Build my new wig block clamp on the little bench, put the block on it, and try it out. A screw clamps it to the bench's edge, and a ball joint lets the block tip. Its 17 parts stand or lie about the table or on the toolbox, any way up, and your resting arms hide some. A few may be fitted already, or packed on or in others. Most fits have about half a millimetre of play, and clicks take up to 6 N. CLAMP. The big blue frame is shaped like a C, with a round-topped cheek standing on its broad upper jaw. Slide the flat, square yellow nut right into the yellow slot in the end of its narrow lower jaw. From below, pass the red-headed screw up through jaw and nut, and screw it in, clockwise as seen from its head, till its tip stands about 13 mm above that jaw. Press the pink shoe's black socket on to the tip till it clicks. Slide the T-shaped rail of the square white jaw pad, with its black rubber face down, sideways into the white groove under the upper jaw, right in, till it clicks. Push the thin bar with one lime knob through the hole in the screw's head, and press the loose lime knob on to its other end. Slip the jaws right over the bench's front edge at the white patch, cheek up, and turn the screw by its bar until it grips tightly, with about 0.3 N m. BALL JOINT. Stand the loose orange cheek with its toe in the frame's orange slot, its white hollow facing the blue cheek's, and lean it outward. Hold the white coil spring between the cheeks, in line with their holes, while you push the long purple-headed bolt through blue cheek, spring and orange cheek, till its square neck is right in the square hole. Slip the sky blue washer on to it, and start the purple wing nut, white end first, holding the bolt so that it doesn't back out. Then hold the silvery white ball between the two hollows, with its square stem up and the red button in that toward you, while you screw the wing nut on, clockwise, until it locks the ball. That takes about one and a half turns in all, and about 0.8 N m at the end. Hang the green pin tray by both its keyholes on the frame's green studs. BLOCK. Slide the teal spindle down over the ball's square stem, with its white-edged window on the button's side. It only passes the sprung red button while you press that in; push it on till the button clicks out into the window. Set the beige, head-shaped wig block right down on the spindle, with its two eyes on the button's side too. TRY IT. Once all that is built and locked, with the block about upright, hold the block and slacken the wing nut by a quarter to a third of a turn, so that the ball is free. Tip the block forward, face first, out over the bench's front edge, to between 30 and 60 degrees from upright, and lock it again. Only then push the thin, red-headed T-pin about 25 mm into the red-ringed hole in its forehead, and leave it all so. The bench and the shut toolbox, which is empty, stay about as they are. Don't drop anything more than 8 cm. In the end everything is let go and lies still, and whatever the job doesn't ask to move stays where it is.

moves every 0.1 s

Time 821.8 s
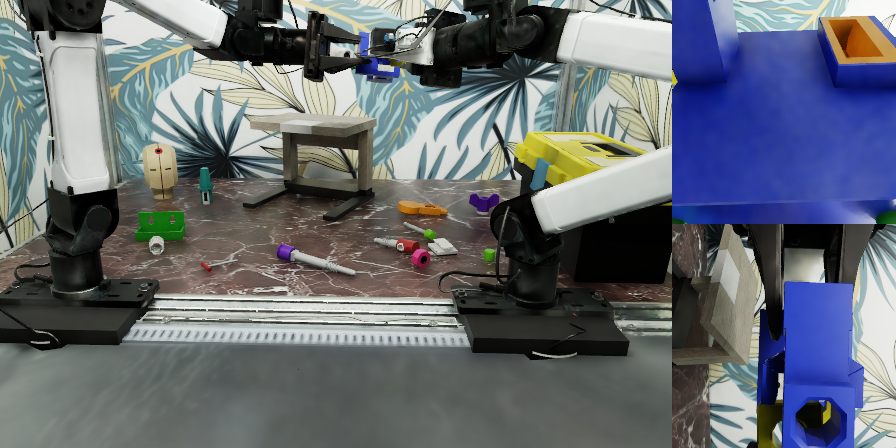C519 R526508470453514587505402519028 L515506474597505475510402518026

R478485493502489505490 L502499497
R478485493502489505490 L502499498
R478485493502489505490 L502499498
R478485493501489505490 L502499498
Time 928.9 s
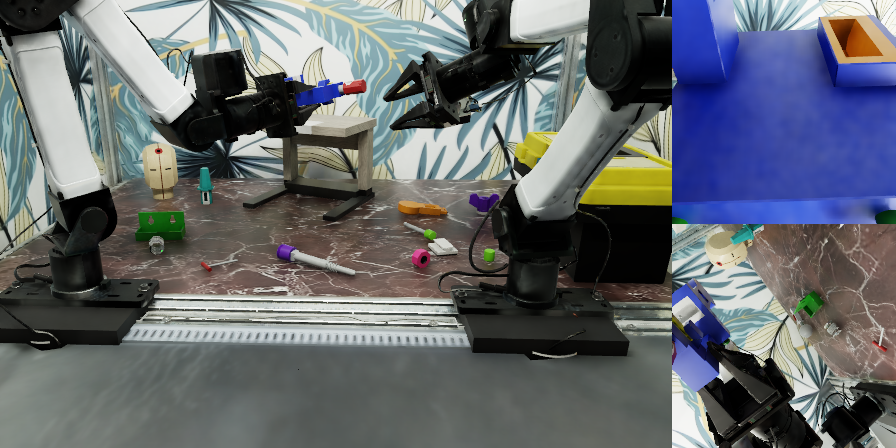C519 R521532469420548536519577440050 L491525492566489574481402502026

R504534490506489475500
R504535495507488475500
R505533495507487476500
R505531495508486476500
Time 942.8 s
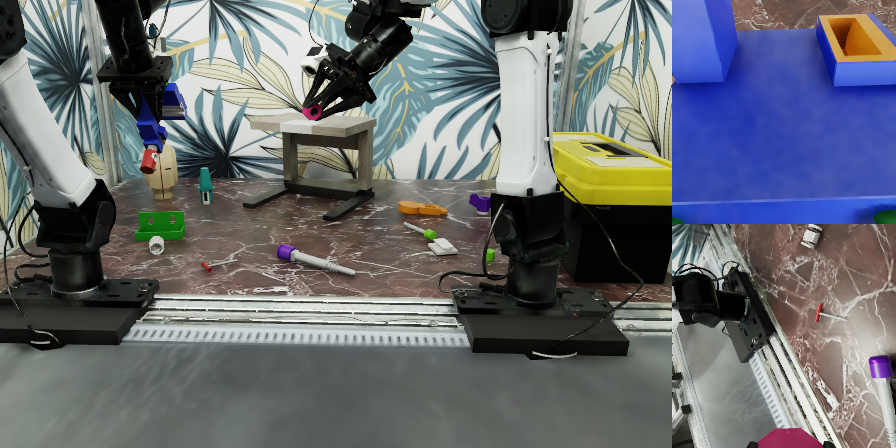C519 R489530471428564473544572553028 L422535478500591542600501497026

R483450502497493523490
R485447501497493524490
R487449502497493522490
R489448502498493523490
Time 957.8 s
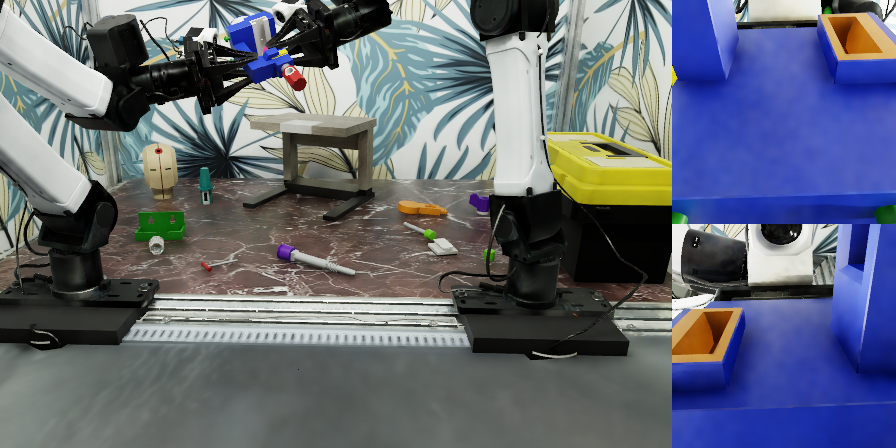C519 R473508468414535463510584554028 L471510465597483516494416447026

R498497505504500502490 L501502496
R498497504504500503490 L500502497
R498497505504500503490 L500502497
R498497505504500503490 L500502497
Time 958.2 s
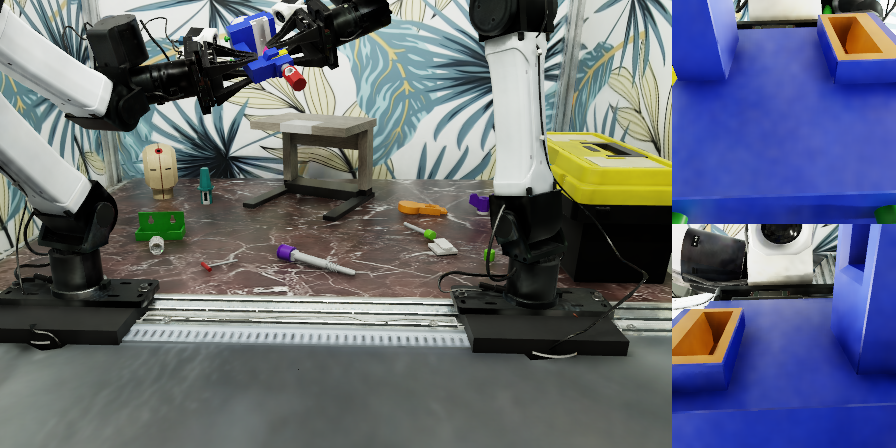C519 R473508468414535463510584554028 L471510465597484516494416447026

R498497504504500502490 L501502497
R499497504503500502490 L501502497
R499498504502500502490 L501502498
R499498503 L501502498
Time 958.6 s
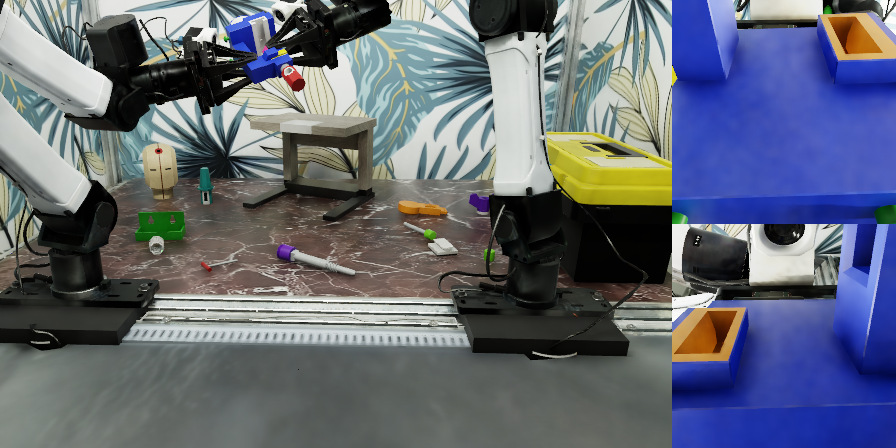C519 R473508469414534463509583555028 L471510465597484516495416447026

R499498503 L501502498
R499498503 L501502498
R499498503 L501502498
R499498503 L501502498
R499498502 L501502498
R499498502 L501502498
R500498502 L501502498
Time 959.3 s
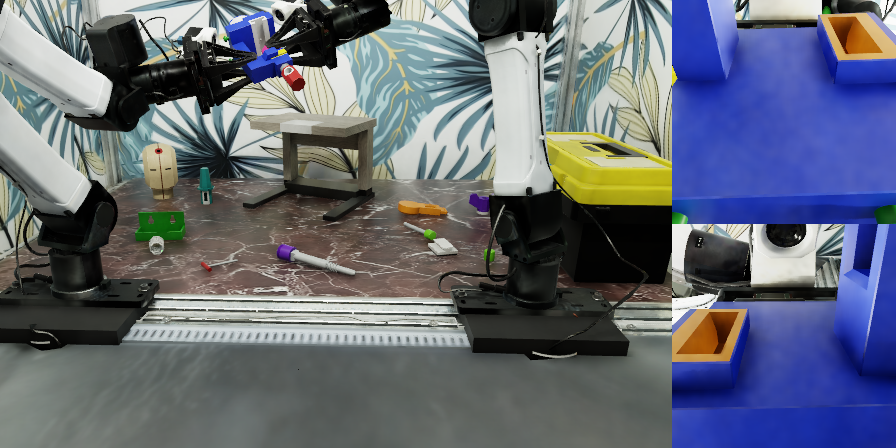C519 R473508469413534463508583556028 L471510465597483517495416446026

R500499502 L501502498
L501502498
R502503496498500498490 L499501503
R501504495498500497490 L499500504
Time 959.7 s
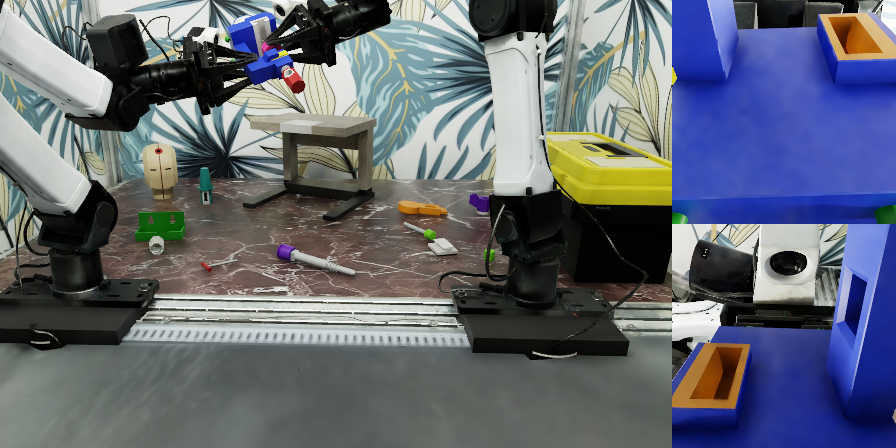C519 R473506471412533465507581558028 L472511463598484513494416446026

R501504495498500497490 L499500504
R499503495498501498490 L499500504
R497502495500501498490 L499500504
R498502496499503498490 L499501503
R499502495499503498490 L499501503
R499501493499503498490
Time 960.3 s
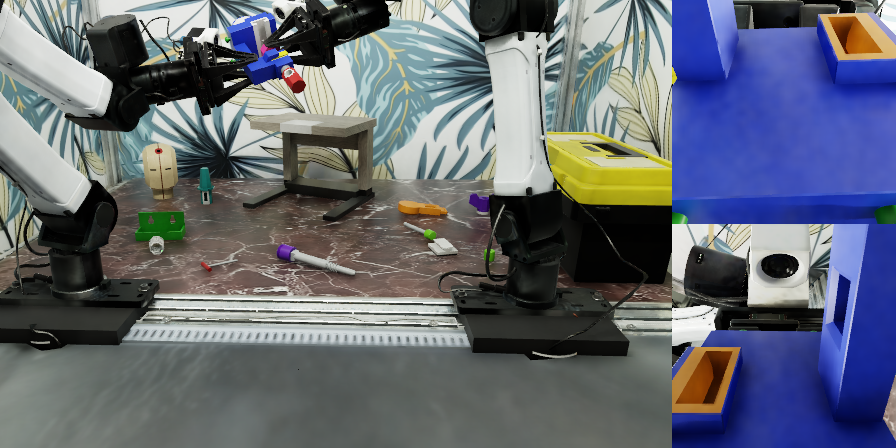C519 R472507472412532466508582557028 L472511464598484514494416447026

R500499491499503498490
R501498491499503498490
R502497491
R502498491
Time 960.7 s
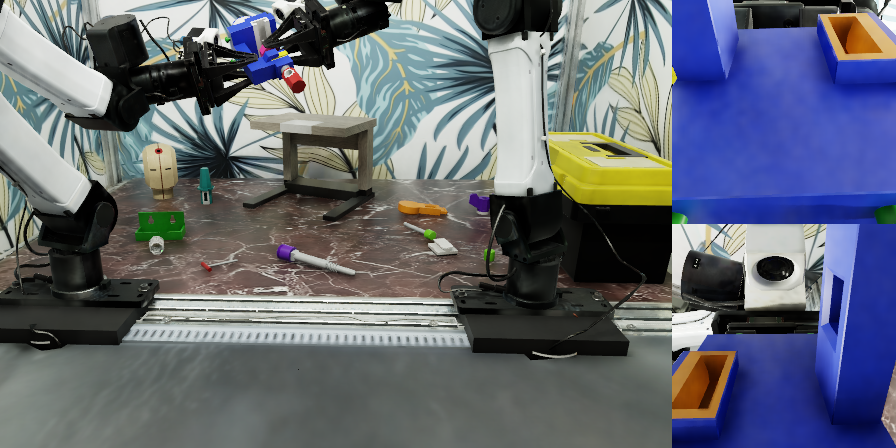C519 R472507471411533467510582556028 L472511464598484514494416447026

R502498491
R502498491
R502498492
R502499495 L500498501
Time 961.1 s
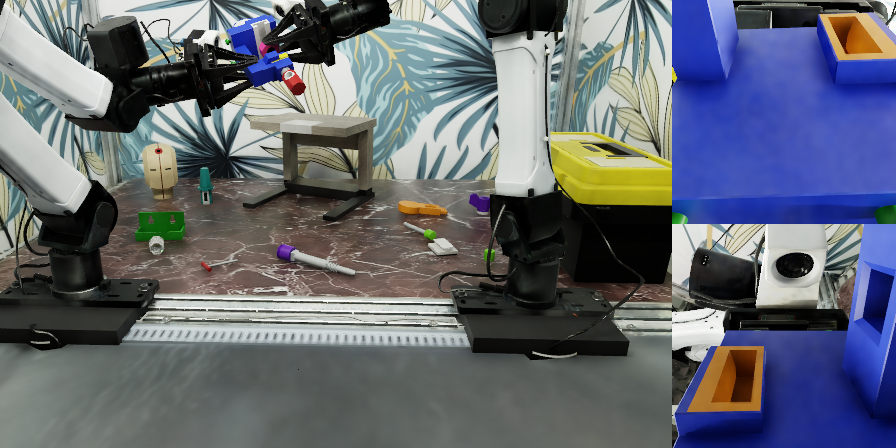C519 R472506470411533468510582557028 L472511464598485514494415447026

R501502498 L500498500
R501504500 L500497500
R500504500 L499497501
R500504500 L499497501
R500503499 L500498501
R500503499 L500498500
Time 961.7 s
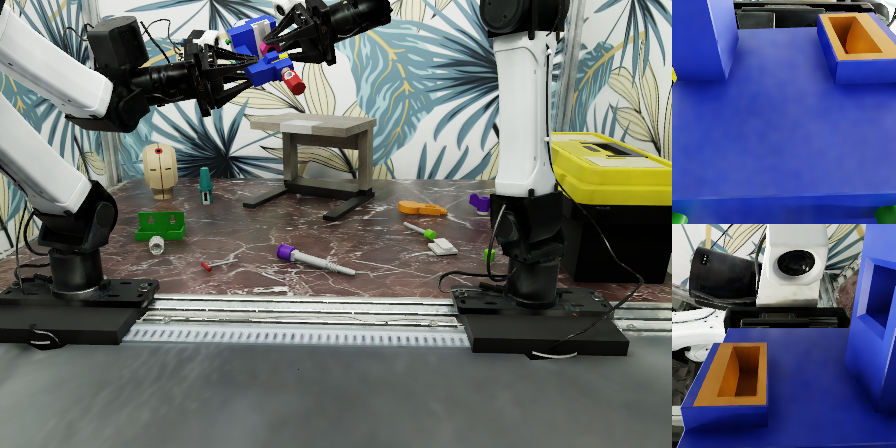C519 R472506469411534469511582557028 L472511464598485514494415447026

R500503500 L500498500
R500502500 L499498501
L500498501
L500498501
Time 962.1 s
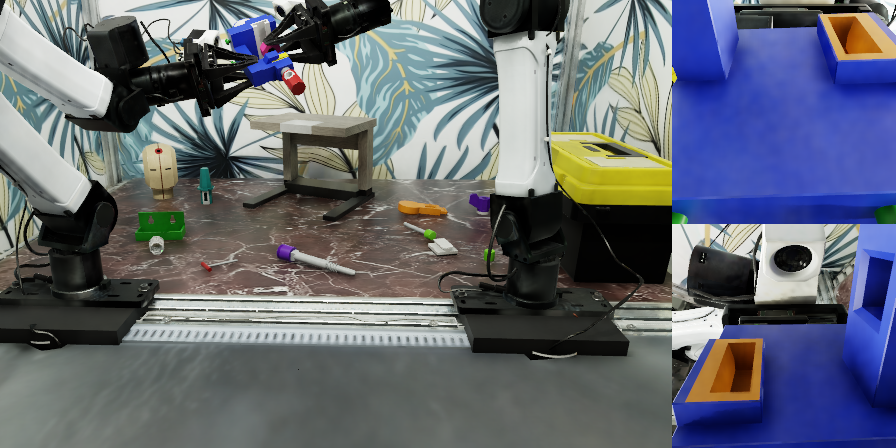C519 R472506469411534468511582556028 L472511464598485514494415447026

L500498500
L499498501
hold
hold
R500502504499499500490
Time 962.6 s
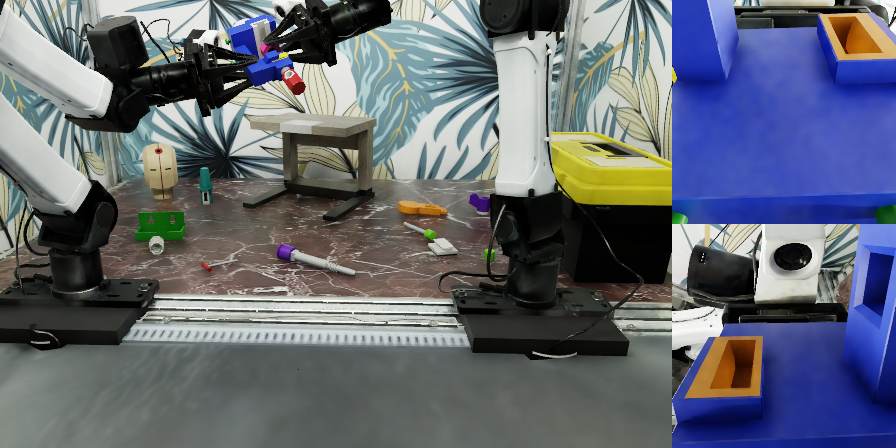C519 R472506469411534468511582556028 L472511464598485514494415447026

R500503506
R500503509498498499490
R500499508
R500494504
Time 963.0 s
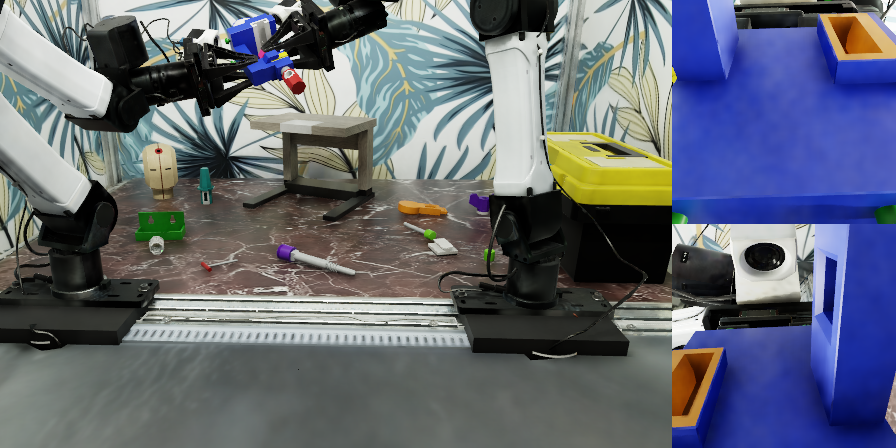C519 R471509470413536466513583553028 L472511464598484514494415447026

R502494502
R502492502502499503490
R502492503502499503490
R502492503502499503490
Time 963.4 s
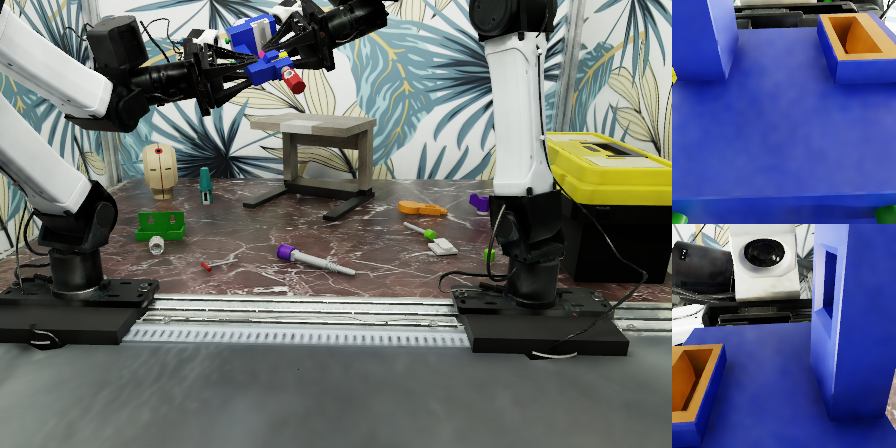C519 R472509470413536466513583554028 L472511464598484514494415447026

R501493503501500503490
R500497501
hold
hold
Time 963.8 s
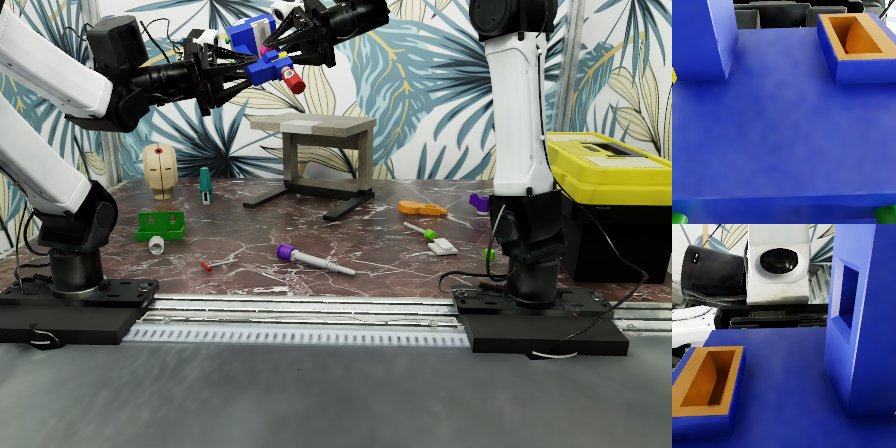C519 R472507471413534466511583555028 L472511464598484514494415447026

hold
hold
hold
hold
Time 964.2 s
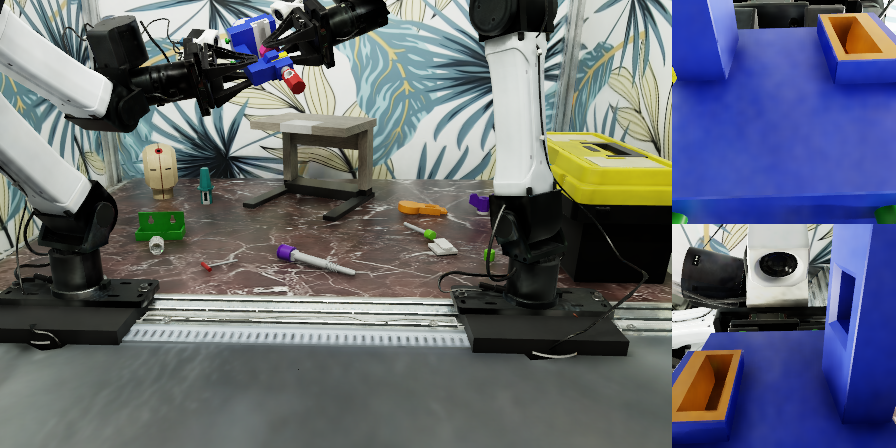C519 R472507471412534466511583555028 L472511464598484514494415447026

hold
hold
hold
hold
R501499496501500500490
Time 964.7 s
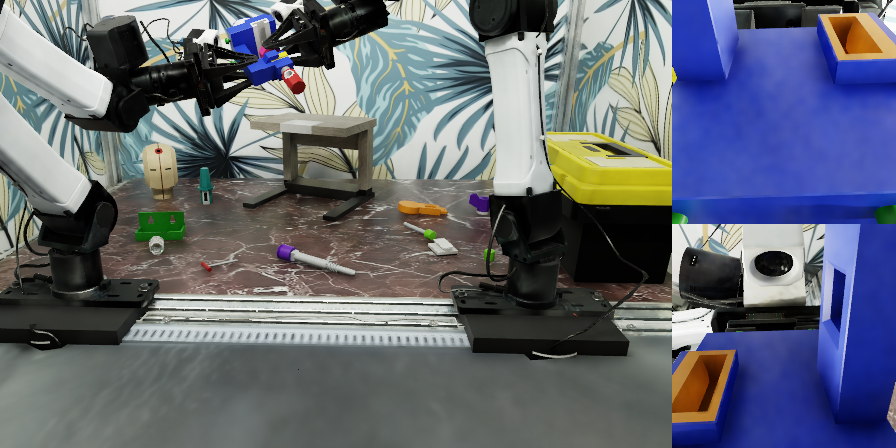C519 R472508471412534466511584554028 L472511464598484514494415447026

R502499492502499500490
R503499491
R504496492503500501490
R505495491504500502490
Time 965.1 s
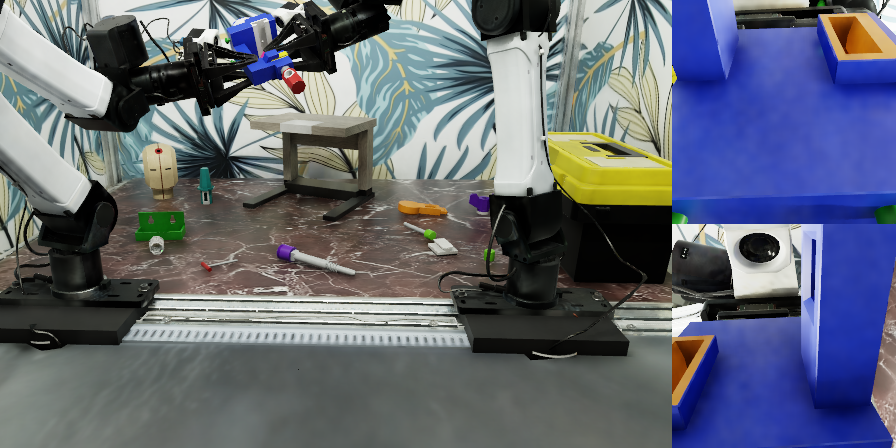C519 R472510470413534466512584553028 L472511464598484514494415447026

R504496491505500502490
R504497490503501501490
R504498489501502501490
R504500487499502500490 L500500502
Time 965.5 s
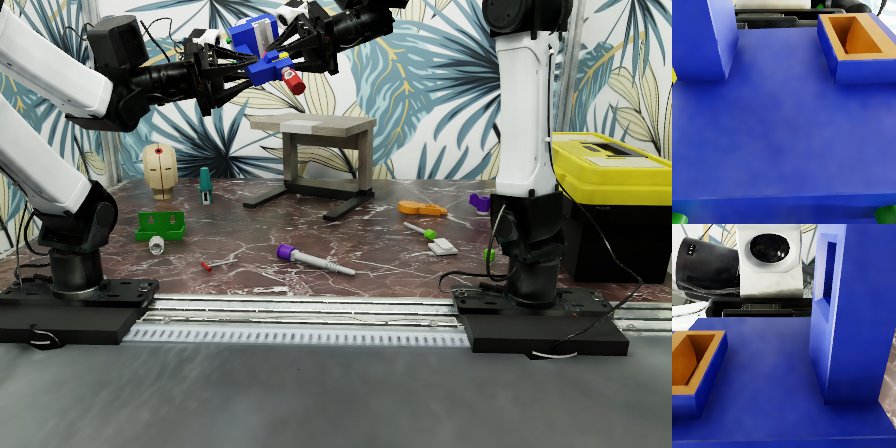C519 R473510469411533467510583556028 L472511463598485512493416447026

R504502486498502499490 L499499504
R504503485497502498490 L499499505500497499490
R504505483495502498490 L498499506500497499490
R504507481494501497490 L498499506500496499490
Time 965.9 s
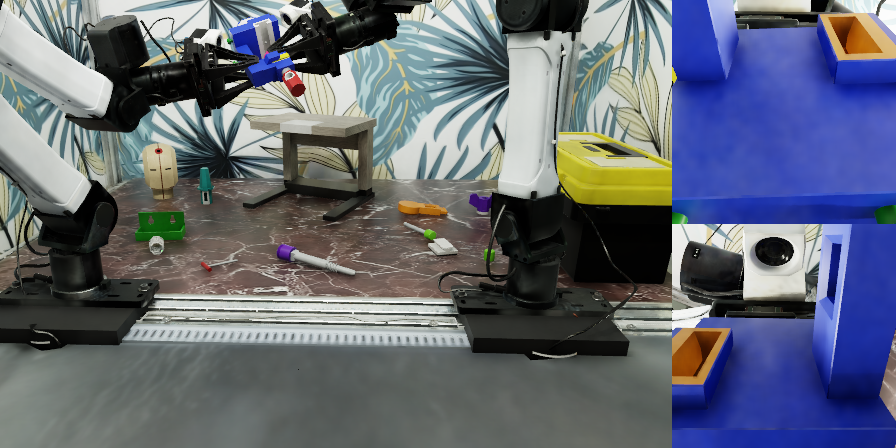C519 R474509468409530471509582557028 L472511462598485510493416447026

R504508479493501497490 L498499507500496499490
R505510476491500495490 L498498508500495499490
R507513472488500494490 L498498508500495499490
R506512473488498494490 L497497509500495498490
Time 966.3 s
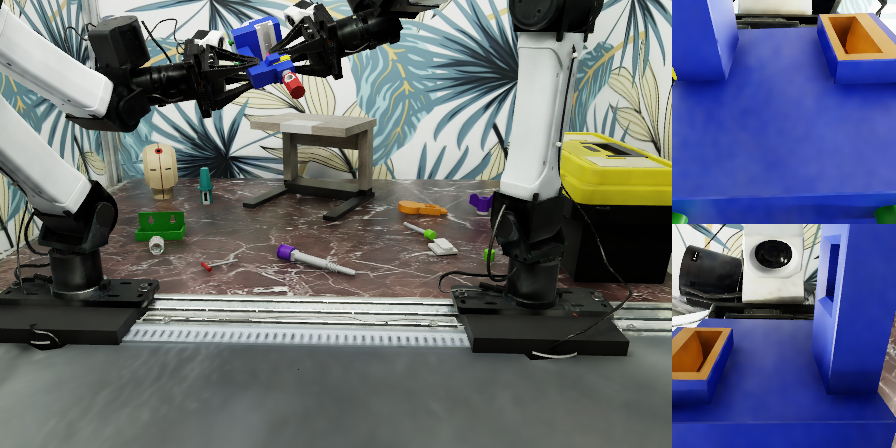C519 R475510467408529475511582556028 L473512460599486507492415448026

R505511475489497494490 L497496510501494498490
R504510477489496494490 L496495511501493497490
R504510477490496494490 L496495512501492497490
R505509480490495493490 L496495512501493497490
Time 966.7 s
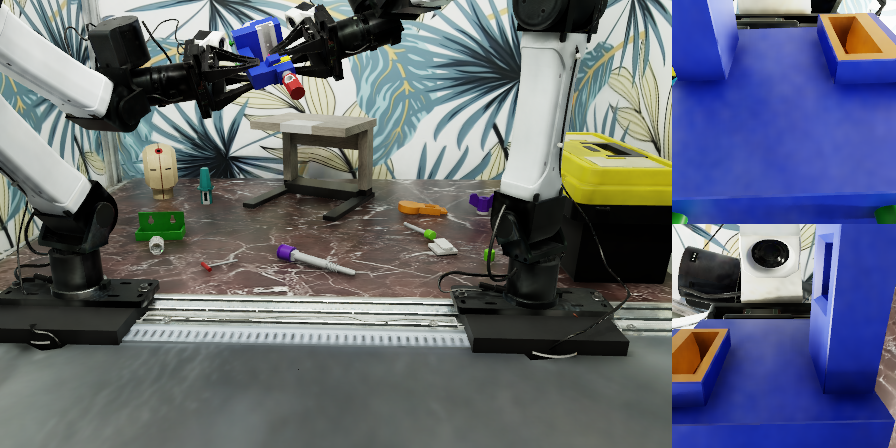C519 R475510467407529476512583555028 L473512460599487507492415448026

R506508484490494492490 L496495512501493497490
R505505488491494492490 L496496511501493498490
R503505491492493493490 L497497511500493498490
R502506494494493494490 L498499511498494499490
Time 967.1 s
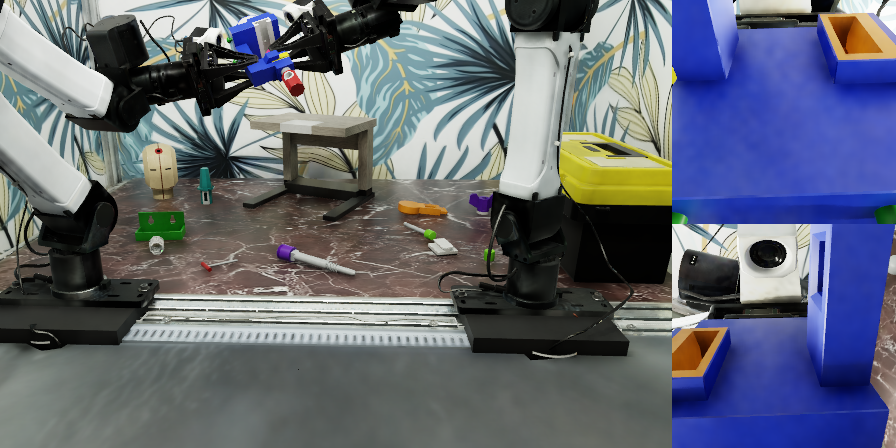C519 R474509468408532475513582555028 L472511461598485509492416446026

R501504495495492495490 L499500508499495499490
R501502495496492496490 L499501505499497500490
R501501496497492497490 L500502501
R502502491496493497490 L501503498
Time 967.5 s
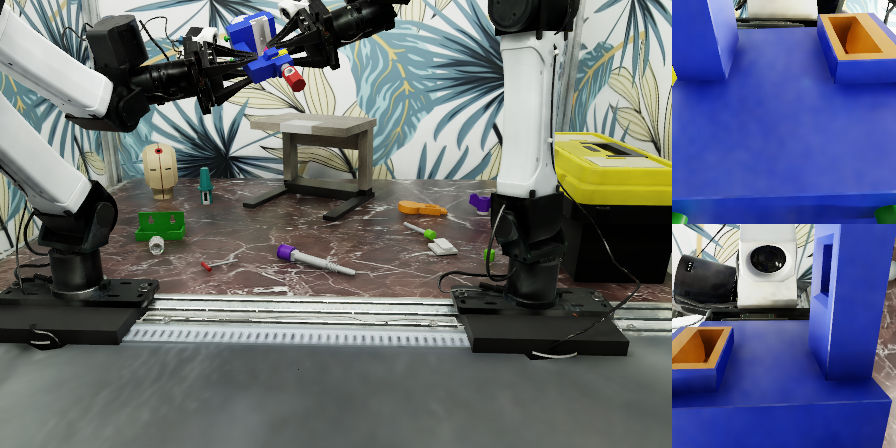C519 R473508472410534474513580559028 L471510465597483516494416446026

R503503488495493497490 L502503495499503501490
R503503487494494498490 L502503494500504501490
R503503487493495498490 L502502494500504501490
R503503487493495498490 L502502494500504501490
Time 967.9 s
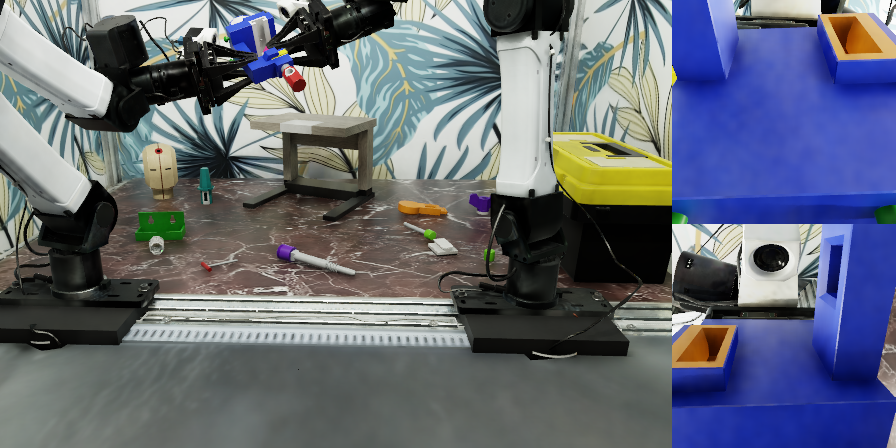C519 R473508472410535473512579560028 L471510465597483516495416446026

R503503487493495498490 L502502494500504501490
R503503488493496498490 L502502495500503501490
R503503489494497498490 L502502496
R502502491495498498490 L501501497
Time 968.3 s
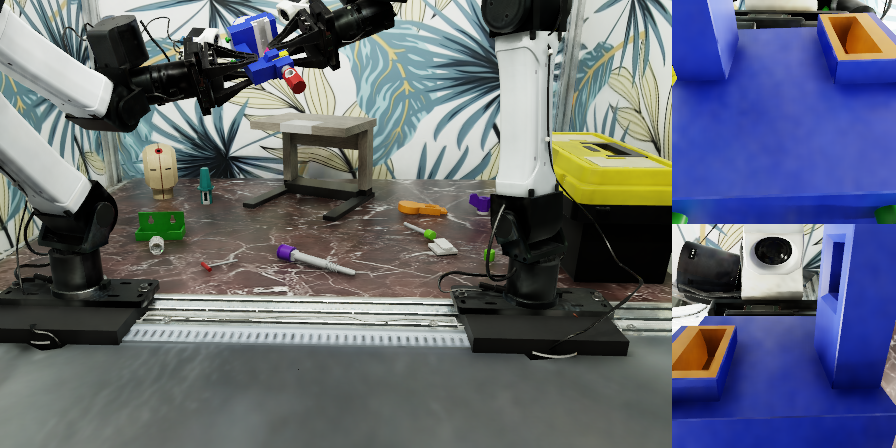C519 R474508470411534469511581557028 L472511463598484513494416446026

R501502494496499498490
R500501496
R500501497 L499501502
R500501498 L499501502
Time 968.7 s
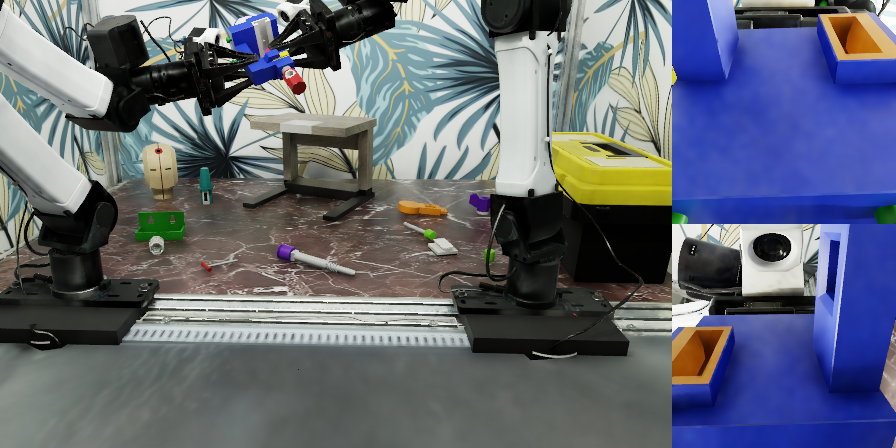C519 R474508469412534468511582556028 L472511463598484512493416446026

R500501498 L499501502
R500501498 L499501502
R500501498 L499501502
R500501498 L499501502
R500501498 L499501502
L499501502
L499501502
L499500502
L500501502
R499500499 L500501502
R499500501 L499501502
R497499500 L499501502
R496498500501500500490 L500501502
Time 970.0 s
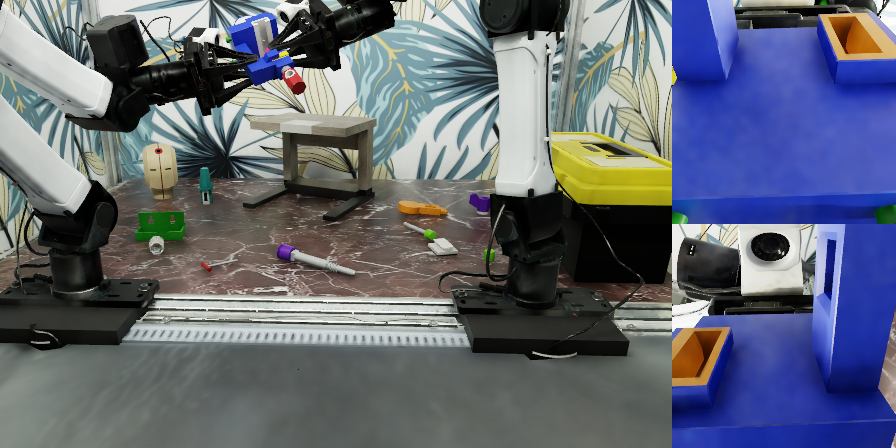C519 R474508469412534467512583555028 L472511463598484512493416446026

R495497499
R495496499502501500490
R495495499503502500490
R495495499503502499490
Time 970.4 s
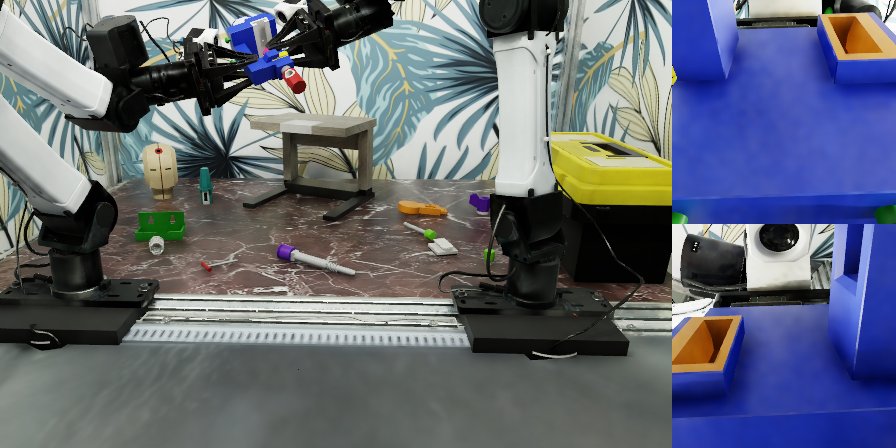C519 R474508468413535466512583554028 L471511464598484515494416446026

R496495501504503500490
R496494503505503501490 L502501496500503501490
R496494503505502501490 L502501496
R496495502505502501490 L502501496
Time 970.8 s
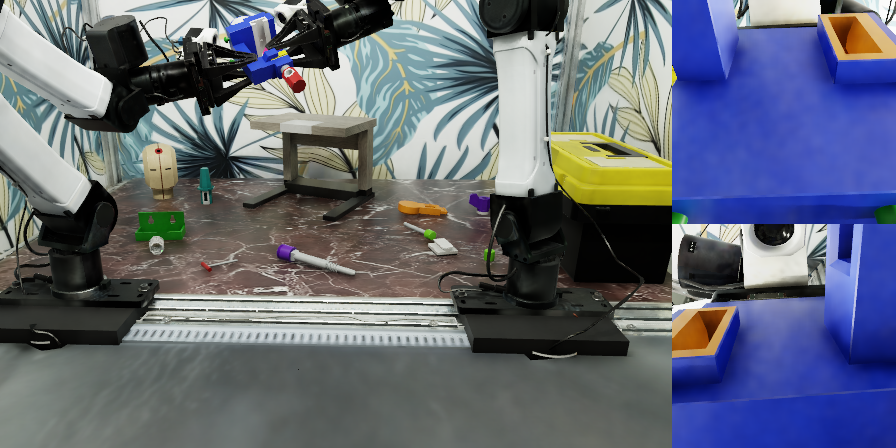C519 R474508468413535466513584553028 L471511464597484515494416446026

R496495502505502501490 L502501496
R496494503506502501490 L502501496
R497495502506502501490 L502501497
R497495502506501501490 L502501497
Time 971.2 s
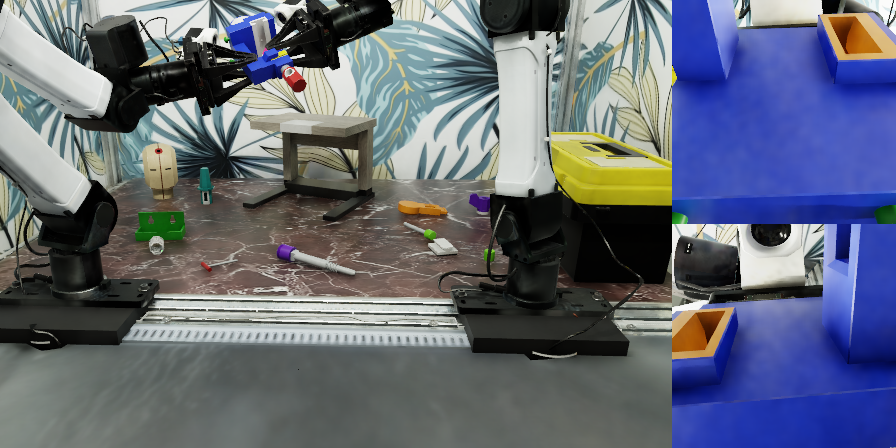C519 R474508468413536468515583553028 L471511464597484515494416446026

R497495502505501502490 L502501497
R497495502503500503490 L501501497
R497495502503500503490 L501501497
R497496501502499503490 L502502497
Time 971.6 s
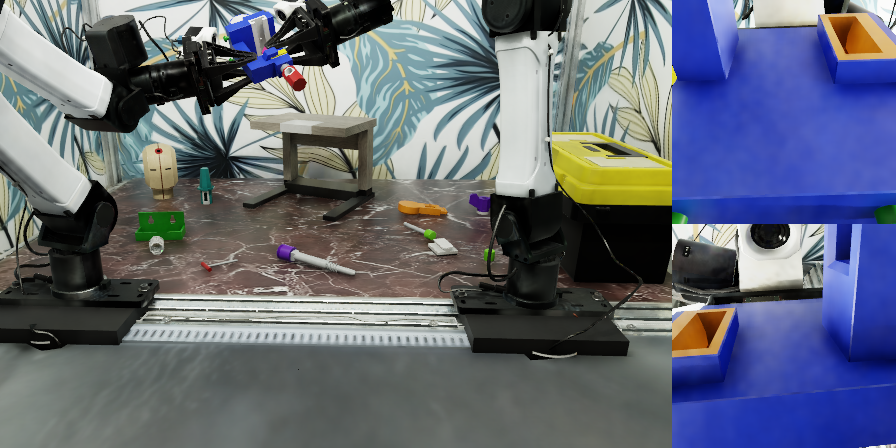C519 R473508468412537469516582555028 L471510464597483516494417445026

R498497501502499502490 L502502496499503501490
R498498501 L502502497499503501490
R499498501 L501502497
R499498501 L501502497
R499498501 L501501496
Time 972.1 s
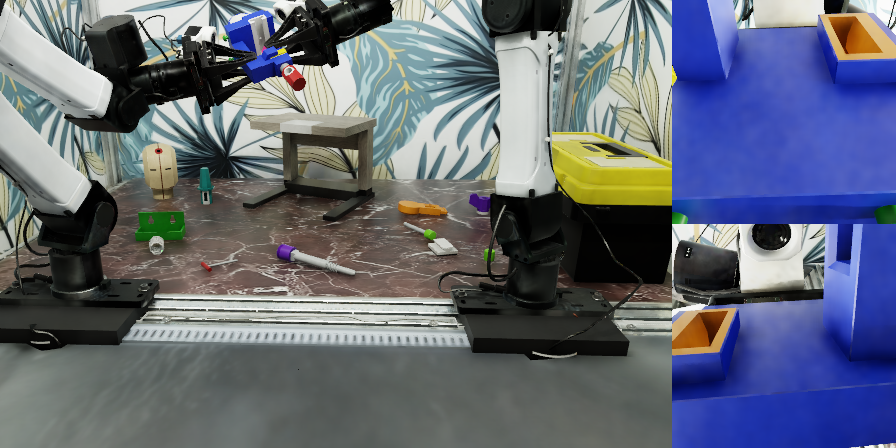C519 R473508468412537469515582555028 L471510465597483516494417445026

R499498500 L501502496
R499498500 L501502496
R499498500 L501502496
R499498500 L501502496499502501490
R499498500 L501502497499502501490
R499498500 L502503497498502501490
R499498500 L502503497498502501490
R500499498 L501503497498502501490
R502501496502499502490 L501503497498502501490
R503502494502500502490 L501503497498502501490
R504503492502500503490 L501502498
R504503491500501502490
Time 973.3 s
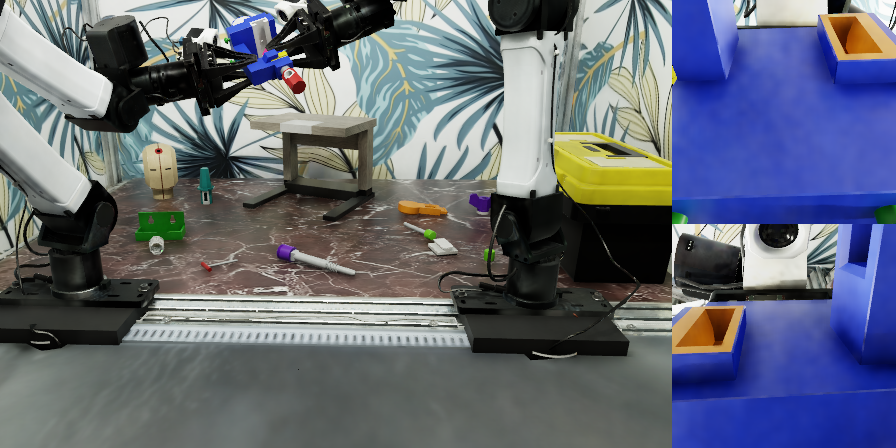C519 R474509467412536470514581558028 L471511463598484514494416446026

R503503491
R503504490497502500490 L499498502
R503505489495503500490 L499498504
R504507487494503499490 L499498504
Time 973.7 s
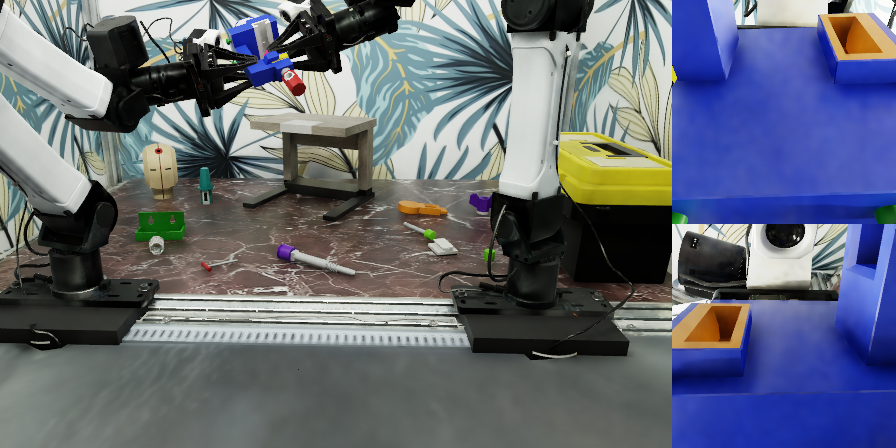C519 R474509465410534473513580558028 L472511462598485511493416447026

R504508486493502498490 L498498505500497499490
R504511483491502497490 L498497506500496499490
R505514480488501496490 L498497508500496499490
R505513482489500496490 L497497509500495498490
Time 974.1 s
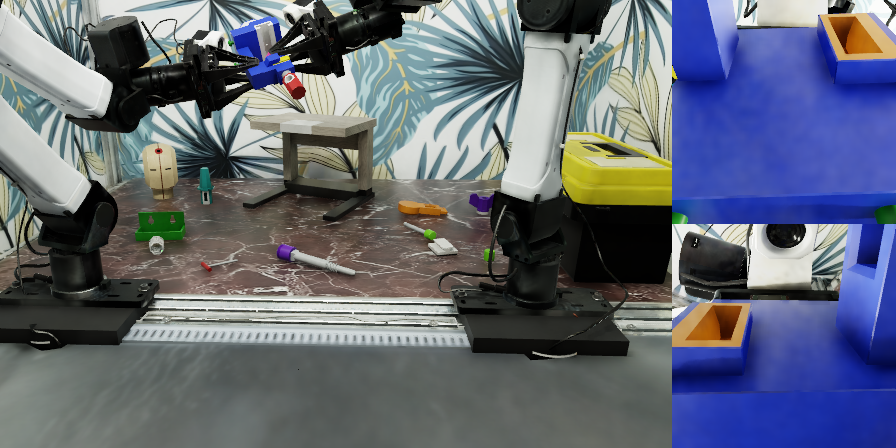C519 R475510464409532476514581557028 L473512460599486508492415447026

R504511485490499496490 L497495511501493498490
R503511487490499495490 L496494513501492497490
R503510487491498495490 L496494513501492497490
R504509491491497494490 L496494513501492497490
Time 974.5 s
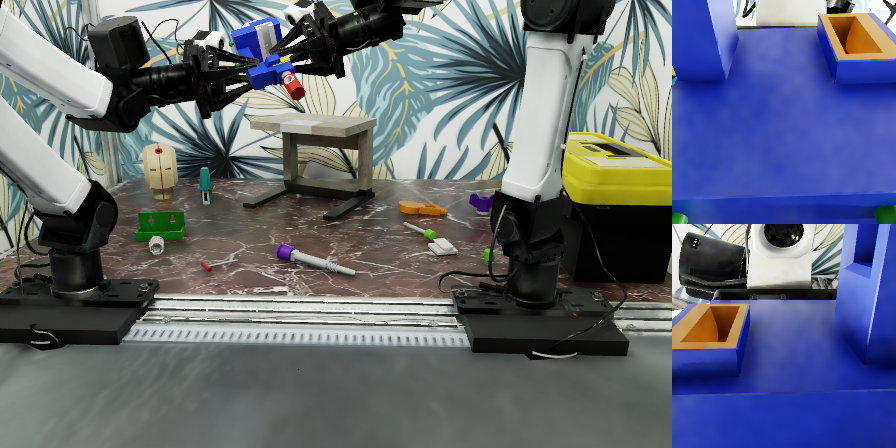C519 R475510463408532476514582556028 L473512460599487506492415448026

R505508495491496493490 L496494513501492497490
R503504500493495493490 L496494513501492497490
R501502504495495495490 L496494513501492497490
R500499508498495497490 L497495512501493498490
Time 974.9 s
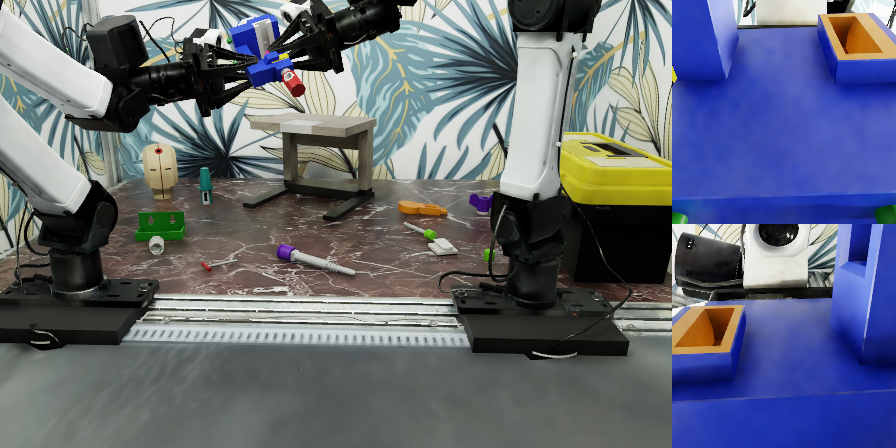C519 R475509464410535474516582556028 L472511461599485509492416446026

R500498509500495498490 L498498509500495498490
R501500505498495498490 L499499506500497499490
R503502501497496499490
R504505498495497499490 L501501498
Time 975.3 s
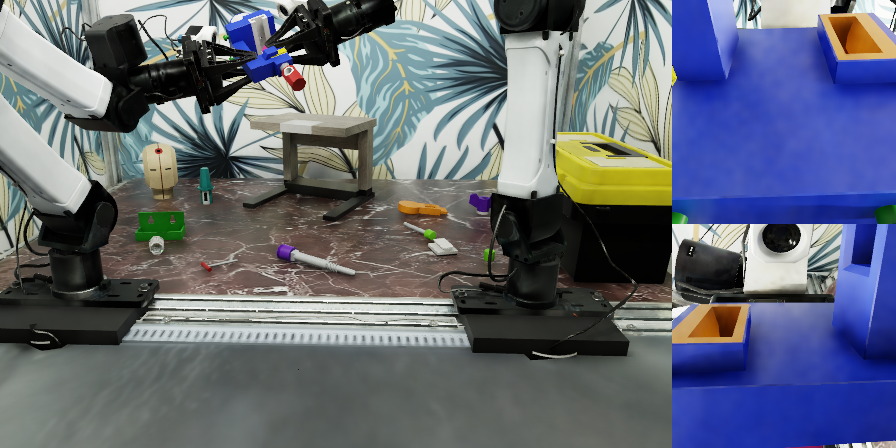C519 R473507467411537473514578560028 L471510464597483515494417445026

R504505498494498499490 L501502497
R504505497493498498490 L501502497
R504505498493498498490 L501502497
R504505497493498498490 L501502497
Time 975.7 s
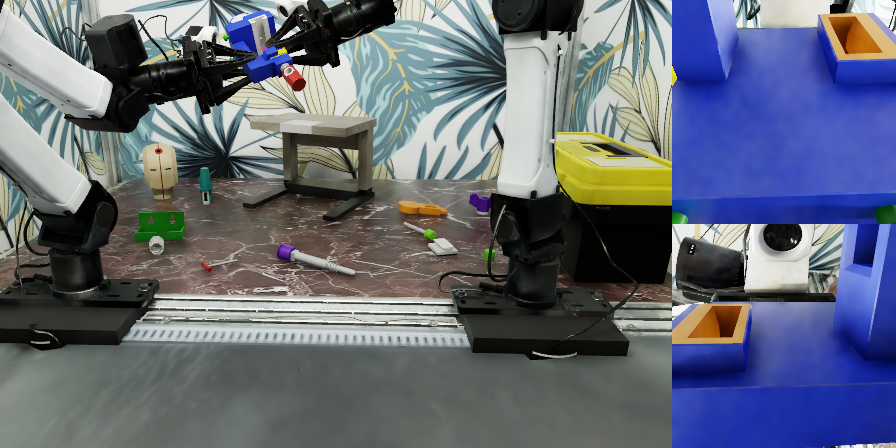C519 R474508467411536472514579559028 L471510464597483515494416446026

R504504497494499499490 L501501497
R503503497496499499490 L501501498
R502501497
R502501498
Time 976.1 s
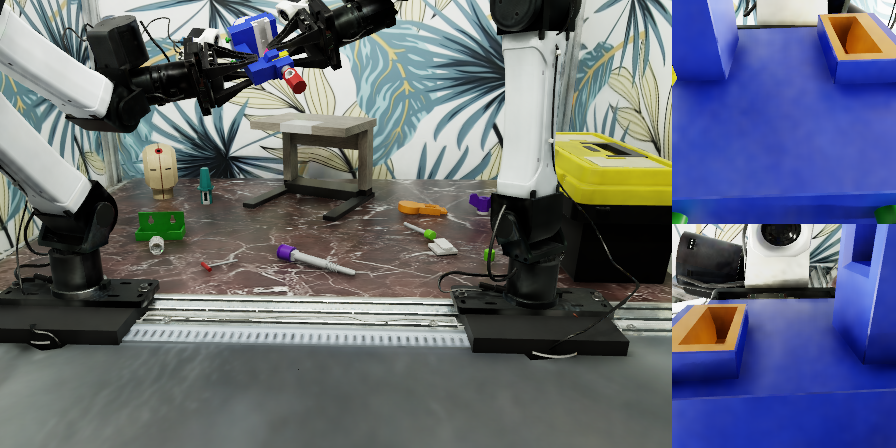C519 R474508467412536470514581557028 L472511463598484513493416446026

hold
hold
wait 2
R501500501500501500514
R501500500500501500514
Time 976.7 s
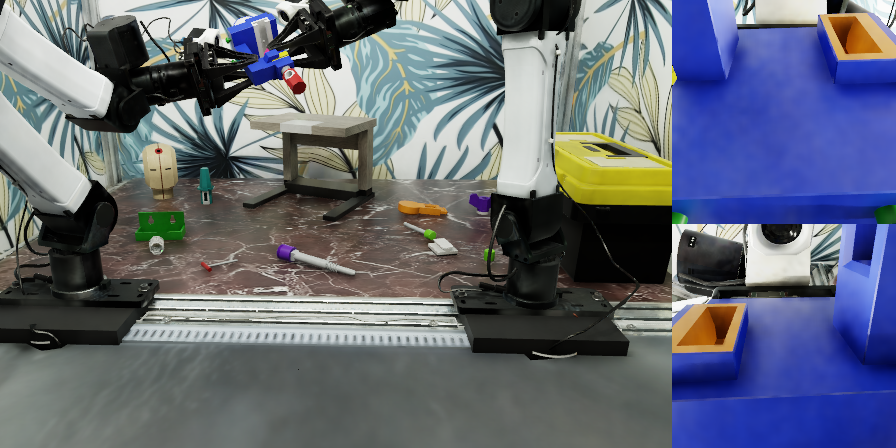C519 R474508466412536469513581556028 L472511463598484513493416446026

R501500500500501500512
R500502503 L499498498
R500502503 L499498498
R500501503 L499497498
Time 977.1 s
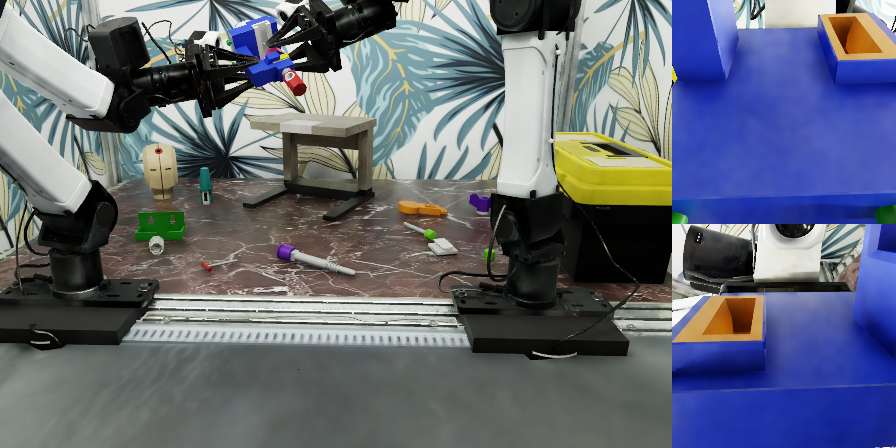C519 R474509466412535468512582555041 L472512464598485514494415448026

R507499502499501498500 L499497498
R514498501497501497500 L499496498
R519495503498501497500 L499497498
R520493505500501498500 L499497498
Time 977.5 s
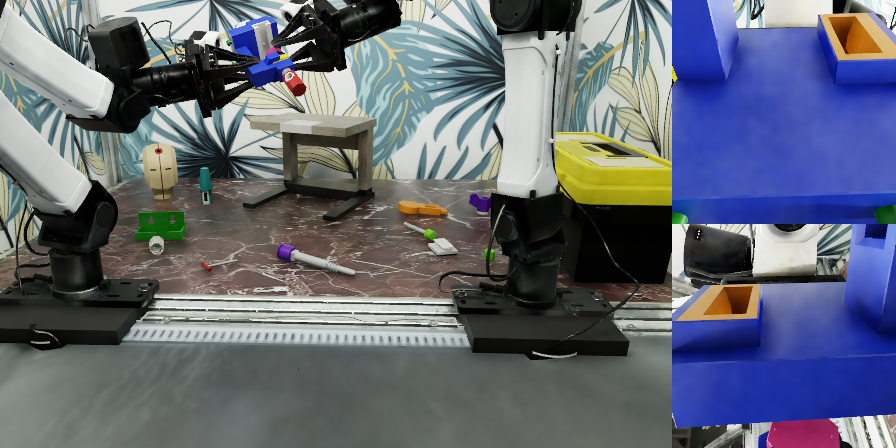C519 R477508466412535467513583553041 L472512464598485514494415448026

R518492506 L499497499
R514494507503500499500 L500498498
R511495508504500500500 L501499497
R510500512505502499500 L502500494501503501490
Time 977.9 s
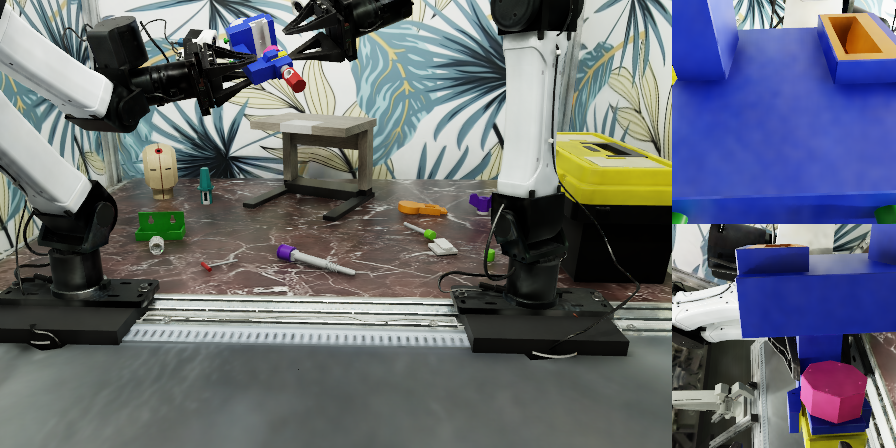C519 R481504465412533465511584553041 L471511465597484517495415447026

R510503515505503498500 L502500493501504501490
R509502516505503498500 L502500493501504501490
R508501516506502498500 L502500494501503501490
R505504515505502498500 L502500494501503501490
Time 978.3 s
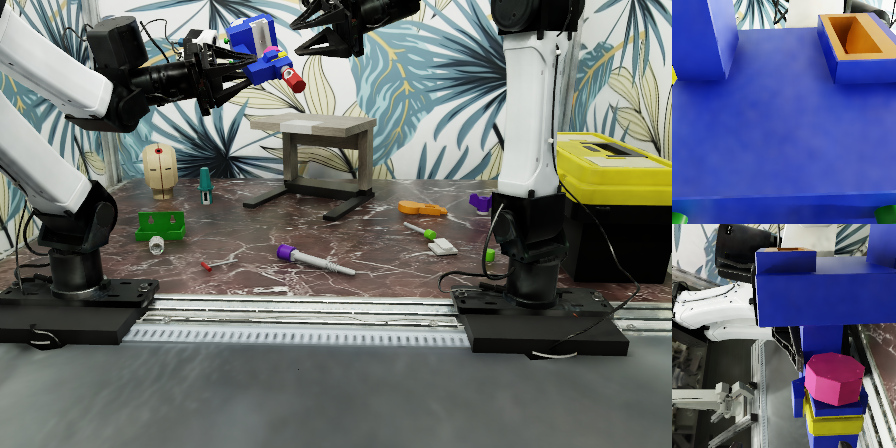C519 R483502465412532466510584554041 L471511465597484516495415447026

R503508515504502497500 L501500496
R502510514503503496500 L501500497
R501510515503503496500
R501509515503503497500
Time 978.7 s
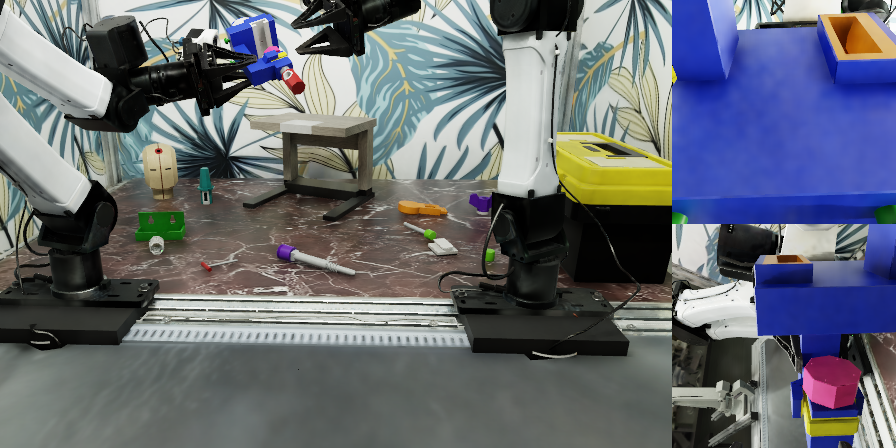C519 R484502465412532465510584554041 L471511464598484514494416446026

R501509515504503497500
R501509513503503497500
R501506510503502497500
R501504506503502498500
